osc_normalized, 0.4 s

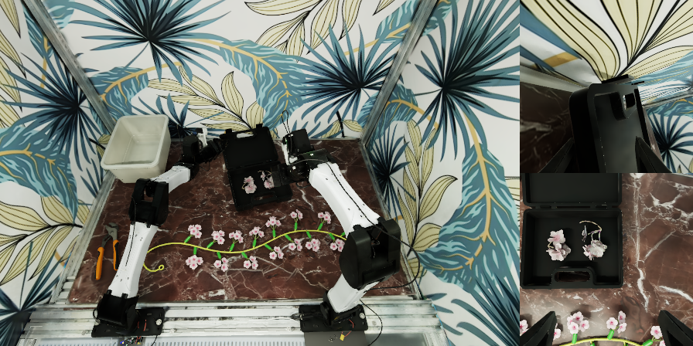R 404 -190 193, 49 11 -87, 22 -97 0, 93. L 679 60 54, 70 -68 -22, -19 -48 86, 54. Camera -99 -74 880, 60 -2 -80, -2 -100 1

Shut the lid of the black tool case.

[0.000, 0.000, 0.000, 0.000, 0.000, 0.000, -1.00, -0.011, -0.009, 0.070, 0.004, -0.074, -0.041, -0.08]
